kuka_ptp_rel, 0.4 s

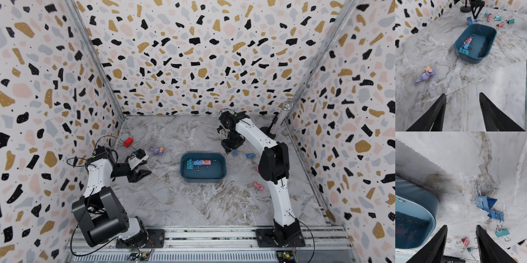R joints 25 132 123 -82 4 -8, 406 -128 93, 1 -8 -100, 53 -84 7, 47. L joints 28 82 56 -63 53 88, 265 296 153, 39 -70 -59, -87 -49 0, 59. Camera -123 74 891, 64 -2 -77, -1 -100 2

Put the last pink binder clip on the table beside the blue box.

R: PTP_REL {A1 13.21, A2 1.40, A3 0.56, A4 4.16, A5 1.04, A6 32.46}
R: GRIP(47.1)
L: GRIP(60.0)
